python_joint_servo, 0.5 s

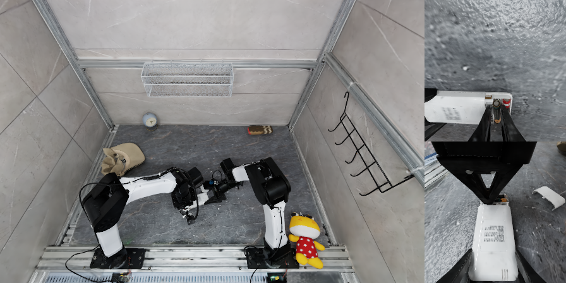R joints 24 119 58 -22 -60 -82, 254 -33 15, -29 81 -50, 94 35 1, 53. L joints -49 105 68 -50 1 110, 211 51 33, -1 -4 -100, -35 93 -3, 14. Camera -127 -60 893, 64 -1 -77, 0 -100 1
right.servo_j([0.419, 2.068, 1.015, -0.382, -1.040, -1.424])
right.gripper.move(0.053)
left.servo_j([-0.854, 1.840, 1.181, -0.879, 0.025, 1.920])
left.gripper.move(0.014)

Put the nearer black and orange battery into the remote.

right.servo_j([0.421, 2.079, 1.015, -0.407, -0.988, -1.428])
right.gripper.move(0.041)
left.servo_j([-0.866, 1.805, 1.174, -0.893, 0.004, 1.901])
